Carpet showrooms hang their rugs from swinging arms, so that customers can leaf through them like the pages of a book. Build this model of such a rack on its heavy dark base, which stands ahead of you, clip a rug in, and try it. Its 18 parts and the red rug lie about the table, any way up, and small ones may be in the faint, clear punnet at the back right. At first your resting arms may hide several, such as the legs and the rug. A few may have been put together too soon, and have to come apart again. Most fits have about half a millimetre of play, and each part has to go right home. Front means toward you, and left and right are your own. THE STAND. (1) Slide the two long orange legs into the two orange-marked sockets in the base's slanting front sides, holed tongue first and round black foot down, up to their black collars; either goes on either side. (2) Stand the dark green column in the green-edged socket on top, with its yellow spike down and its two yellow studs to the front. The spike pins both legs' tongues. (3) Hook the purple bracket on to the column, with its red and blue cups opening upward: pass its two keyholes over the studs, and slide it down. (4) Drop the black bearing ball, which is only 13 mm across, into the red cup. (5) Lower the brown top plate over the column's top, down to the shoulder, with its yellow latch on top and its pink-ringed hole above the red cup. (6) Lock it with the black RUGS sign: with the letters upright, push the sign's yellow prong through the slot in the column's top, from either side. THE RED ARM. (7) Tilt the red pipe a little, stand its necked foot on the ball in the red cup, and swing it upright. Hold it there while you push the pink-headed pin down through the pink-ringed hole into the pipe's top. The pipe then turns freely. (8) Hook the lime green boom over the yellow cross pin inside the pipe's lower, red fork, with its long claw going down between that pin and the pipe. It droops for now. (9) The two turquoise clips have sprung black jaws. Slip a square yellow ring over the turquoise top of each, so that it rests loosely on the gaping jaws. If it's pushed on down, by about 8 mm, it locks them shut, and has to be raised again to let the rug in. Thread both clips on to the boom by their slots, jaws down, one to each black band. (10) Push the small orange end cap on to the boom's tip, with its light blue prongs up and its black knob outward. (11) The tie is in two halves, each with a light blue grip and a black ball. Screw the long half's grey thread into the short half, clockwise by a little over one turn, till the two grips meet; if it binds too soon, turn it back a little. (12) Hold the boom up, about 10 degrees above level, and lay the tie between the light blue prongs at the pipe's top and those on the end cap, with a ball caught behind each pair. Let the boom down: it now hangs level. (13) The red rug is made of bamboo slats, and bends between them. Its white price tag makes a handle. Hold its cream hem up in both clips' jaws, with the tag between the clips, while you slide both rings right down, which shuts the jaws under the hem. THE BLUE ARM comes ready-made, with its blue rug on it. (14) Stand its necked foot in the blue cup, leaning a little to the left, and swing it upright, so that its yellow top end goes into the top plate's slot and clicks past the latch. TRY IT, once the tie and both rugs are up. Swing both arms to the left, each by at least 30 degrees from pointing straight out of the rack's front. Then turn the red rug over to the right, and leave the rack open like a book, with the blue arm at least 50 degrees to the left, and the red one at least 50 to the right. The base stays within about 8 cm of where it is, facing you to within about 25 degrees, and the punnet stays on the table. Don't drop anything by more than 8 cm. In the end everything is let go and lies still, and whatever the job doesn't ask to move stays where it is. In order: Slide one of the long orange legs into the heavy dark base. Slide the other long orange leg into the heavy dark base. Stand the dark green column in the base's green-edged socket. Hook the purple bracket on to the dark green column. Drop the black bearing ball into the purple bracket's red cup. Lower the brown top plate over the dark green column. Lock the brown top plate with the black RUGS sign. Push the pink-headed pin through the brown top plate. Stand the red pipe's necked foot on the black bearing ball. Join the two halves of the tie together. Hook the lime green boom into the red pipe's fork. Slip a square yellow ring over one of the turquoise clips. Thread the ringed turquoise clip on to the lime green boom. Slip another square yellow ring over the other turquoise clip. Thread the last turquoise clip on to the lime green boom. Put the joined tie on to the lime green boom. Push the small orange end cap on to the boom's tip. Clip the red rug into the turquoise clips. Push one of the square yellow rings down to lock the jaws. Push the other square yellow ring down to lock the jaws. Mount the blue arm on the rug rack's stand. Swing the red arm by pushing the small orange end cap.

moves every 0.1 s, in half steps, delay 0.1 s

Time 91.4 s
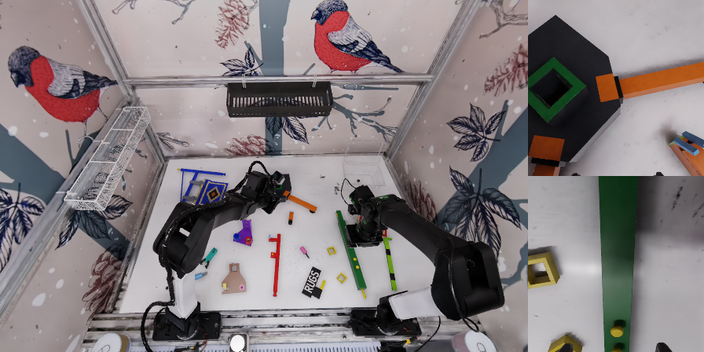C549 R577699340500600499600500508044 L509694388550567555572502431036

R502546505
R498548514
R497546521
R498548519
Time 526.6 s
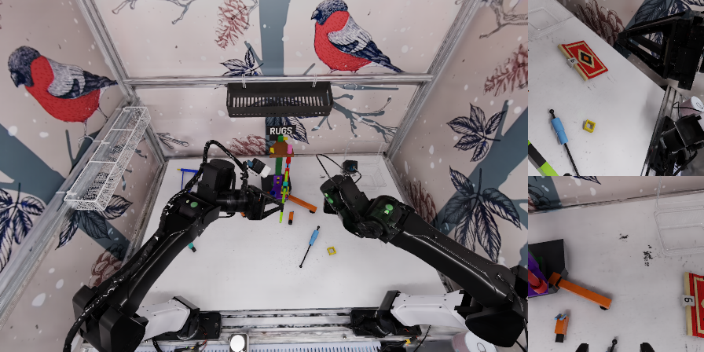C549 R554645357508558581599502488027 L509637343589541521541451423044

R563502467501494498500 L526496496500504529500
R560498468503494499500 L524504495500504529500
R562506469502492496500 L525514494501504531500
R576514462500494496500 L537512497502508534500
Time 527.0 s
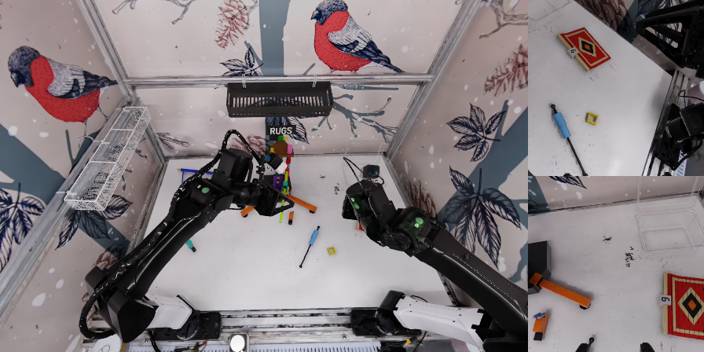C549 R566643353509556582599502488027 L515635343584551518543458420044

R558506469501492498500 L526512496501506527500
R553506469501490498500 L523522497503504528500
R556514468500488496500 L524532495502506529500
R567520464500490496500 L535534496505508533500
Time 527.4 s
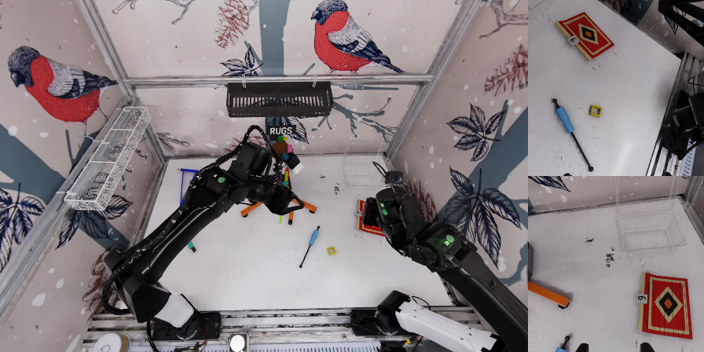C549 R578643348510554583599501487027 L522636343578561514543464417044

R544512470501488498500 L525530498503506528500
R539510472501484498500 L523542497503506528500
R543516473502482496500 L523550497504506530500
R559522467502482496500 L536558499506508531500
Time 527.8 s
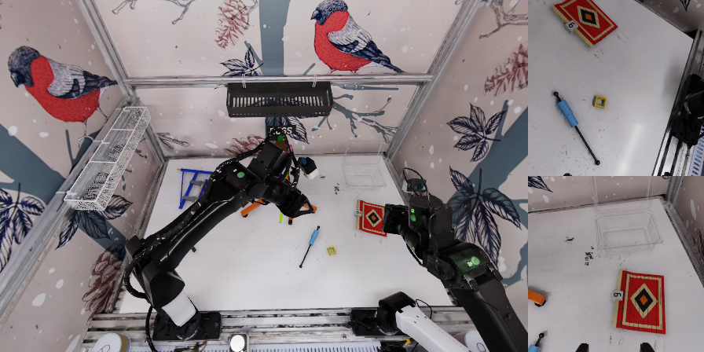C549 R591644343513553584599501484027 L528641342571570511542471414044

R528512473503478497500 L527548499506506527500
R514508478505468498500 L524556500506506527500
R509514480504462500500 L523558502506506527500
R537518471504472500500 L532566501507508527500
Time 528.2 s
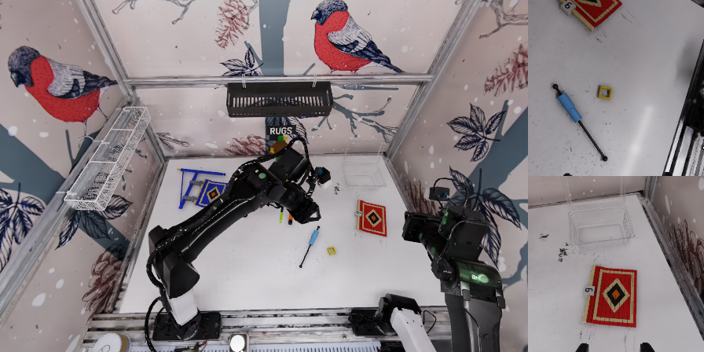C549 R605645338518553583598499480027 L535649342562578509541478411044

R502514481504464500500 L524558500505506524500
R465512500505456502500 L522564501505506524500
R446506508505458502500 L523564502507506523500
R454502504505472502500 L530572502508508526500
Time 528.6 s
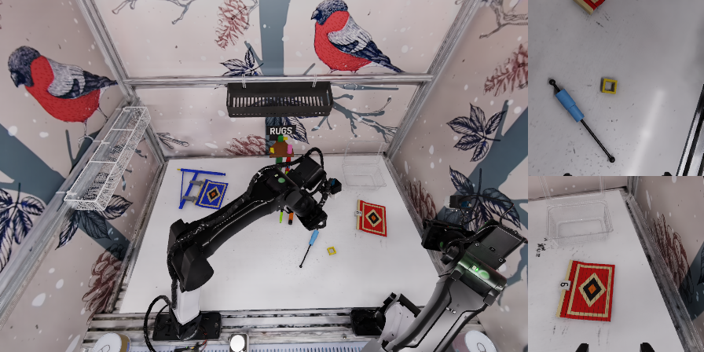C549 R613647335516553583598497483027 L540659341554584508539484409044

R467502500505482504500 L535584500508508526500
R474504499505488504500 L534586502506508525500
R477504498502490505500 L531584505506508525500
R481506498502492505500 L533580508508508521500
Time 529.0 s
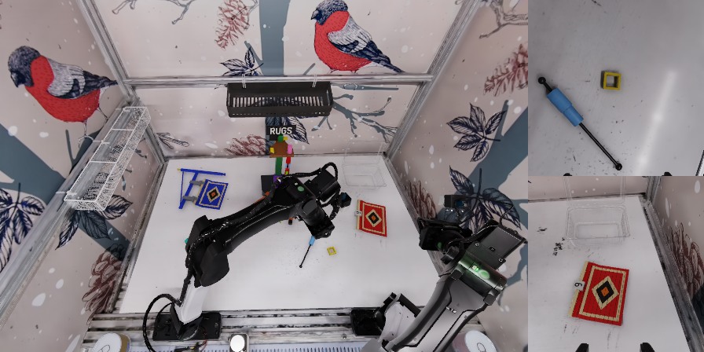C549 R610646335509551585600497491027 L546673340543590506535489407044

R487506499 L534580507510508522500
R494506499 L529576504508508521500
R498504499 L521554503508504517500
L515544505507504514500
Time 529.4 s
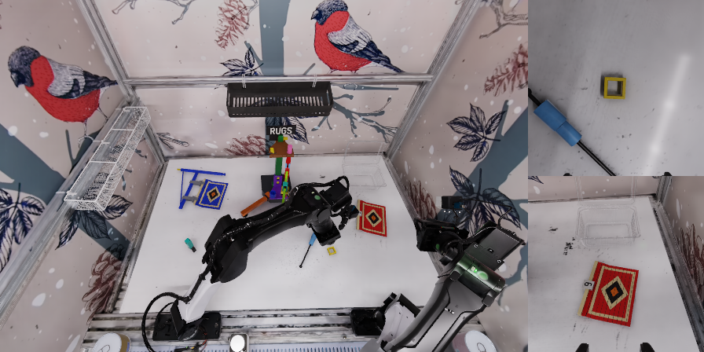C549 R608647335505551586600499494027 L551686340534594506531495405044

L513538506506502511500
L513536506506502511500
L511540500503502512500
L507536499503502512500
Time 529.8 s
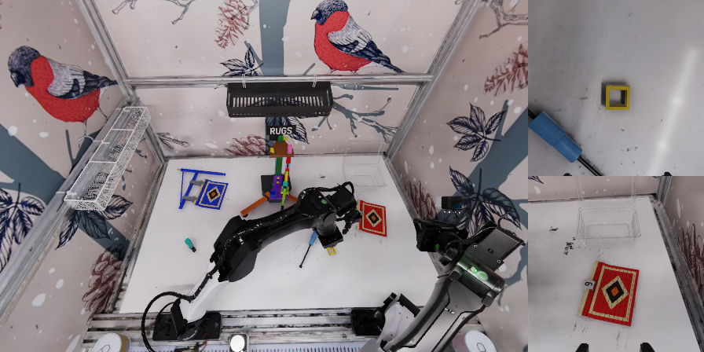C549 R608647335505551586600500494027 L554691341531595507529498404044

L505528498504502511500
L503524499502502510500
L503524499502502510500
L503526499502502510500
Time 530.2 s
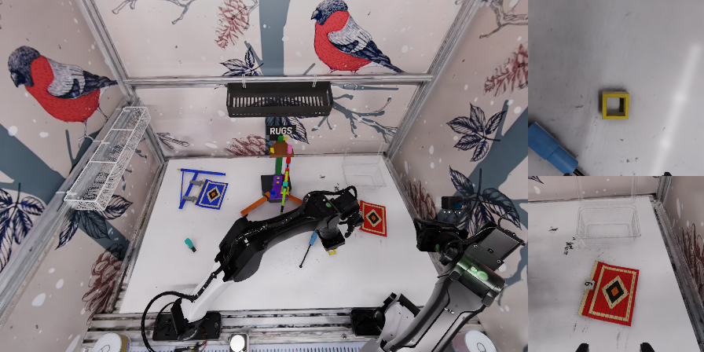C549 R608647335505551586600500494027 L556695341529595507528499404044

L499528497501502512500
L495522496501500512500
L495516496500500509500
L491512496500500509500
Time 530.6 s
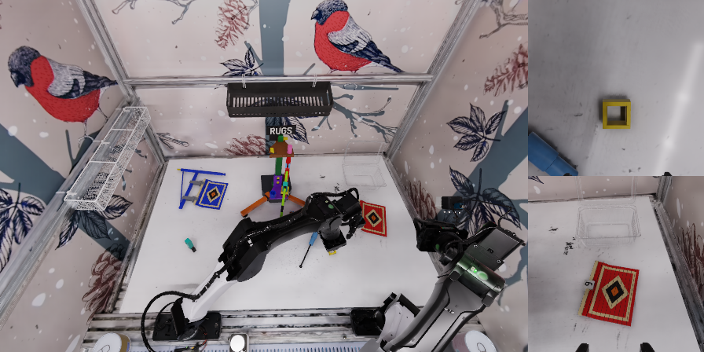C549 R608647335505551586600500494027 L557697341528596508527500404044

L491510496500500509500
L491510496500498509500
L491510496500498509500
L491512496499498508500
L493510497
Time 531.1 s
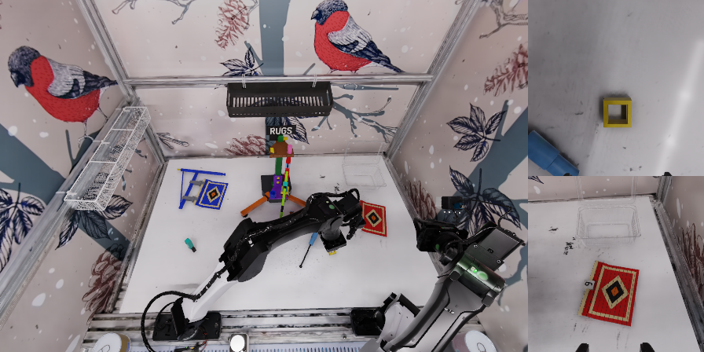C549 R608647335505551586600500494027 L557697341526596508526501404044

L495506498
hold
hold
hold
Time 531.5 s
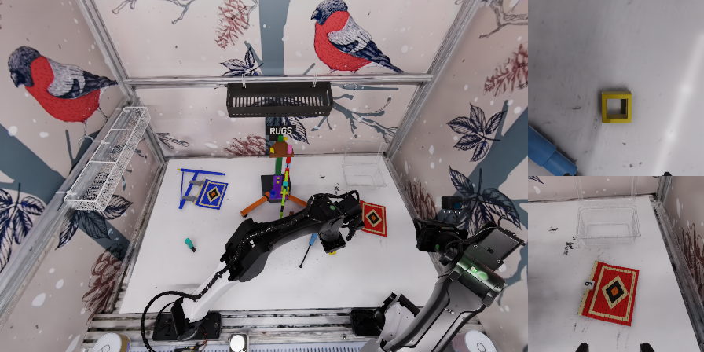C549 R608647335505551586600500494027 L556699341524597508526501404044

hold
hold
hold
hold
hold
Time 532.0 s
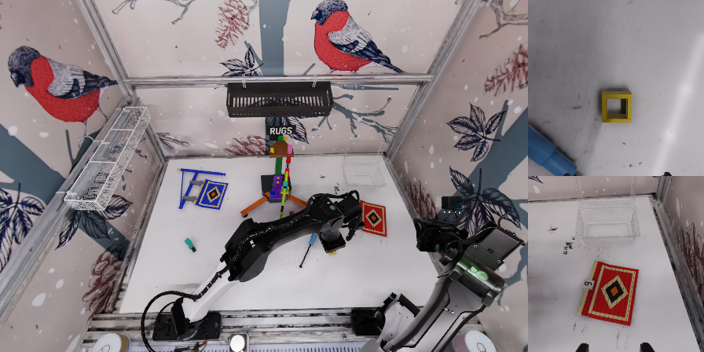C549 R608647335506551586600500494027 L556699341524597508527501404044

hold
L509522504
L515548505
L521568507
L520582505500500500500
L512572503
L510560502
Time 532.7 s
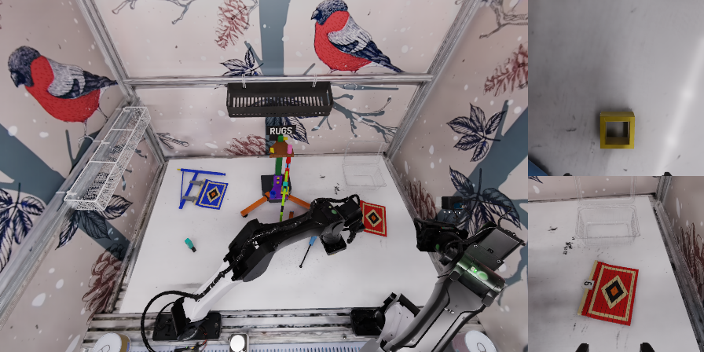C549 R608647335506551586600500494027 L559706341524597508527501404044

L513546506
L511542505
L505540502
L504538502
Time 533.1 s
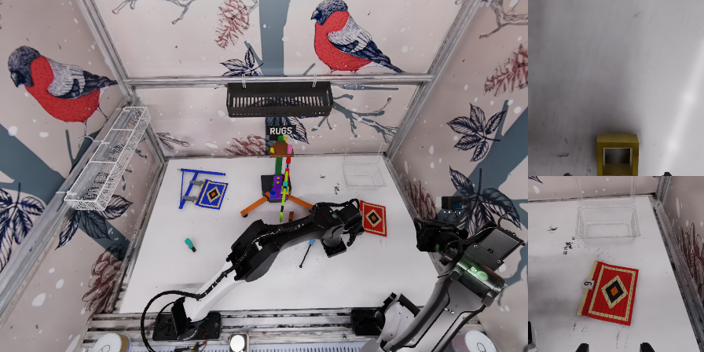C549 R608647335506551586600500494027 L560711342525596509527501404044

L502538501
L500536500
L500534500
L500532500
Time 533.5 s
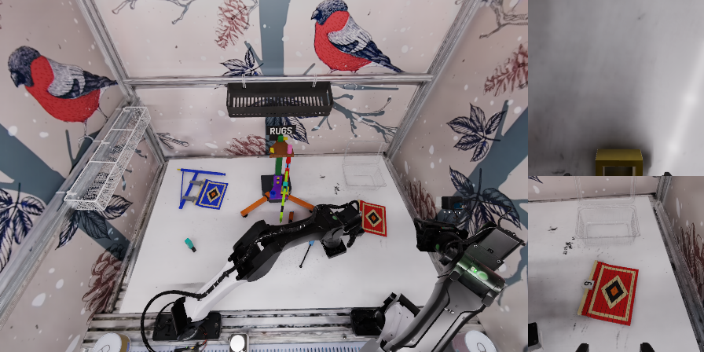C549 R608647335506551586600500494027 L561714342525596509527501404044

L499528497
L497524497
L496520498
L495518498
